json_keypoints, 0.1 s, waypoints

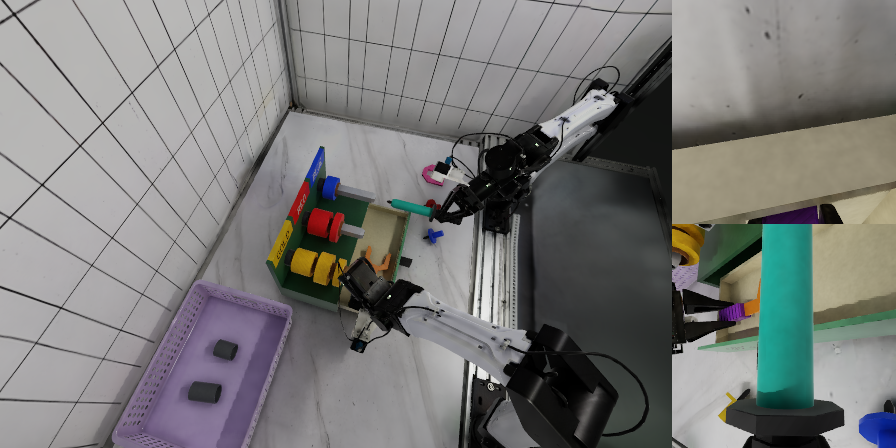R 180 -126 127, 60 57 -56, -1 -69 -72, 25. L 312 101 40, 18 -35 -92, 98 -2 20, 21. Camera 317 346 798, 15 -48 -86, -96 -28 -1
{"right": {"points": [108.1, -195.1, 193.7, 180.1, -110.7, 142.8, 179.5, -141.6, 110.4]}, "left": {"points": [290.1, 142.7, 150.2, 332.3, 100.4, 44.2, 292.2, 101.2, 35.8]}}

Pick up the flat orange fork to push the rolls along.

{"right": {"points": [107.3, -193.9, 194.0, 180.0, -119.2, 133.8, 179.6, -133.1, 119.3]}, "left": {"points": [289.2, 144.8, 145.5, 322.0, 101.7, 37.9, 302.4, 102.1, 33.7]}}
